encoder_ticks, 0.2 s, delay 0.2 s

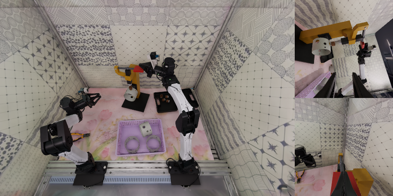R joints 16 119 125 3 -53 1, 505 -23 463, 36 93 9, 93 -37 9, 0. L joints 20 94 49 57 76 -90, 399 284 280, 56 -82 7, -19 -5 98, 32. Camera -118 -60 895, 63 -1 -78, 0 -100 1
2232,3400,3471,2080,1445,2061,0,2281,3113,2605,2697,2915,1021,32

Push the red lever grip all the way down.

2230,3407,3368,2009,1415,1949,0,2281,3113,2605,2697,2915,1021,32
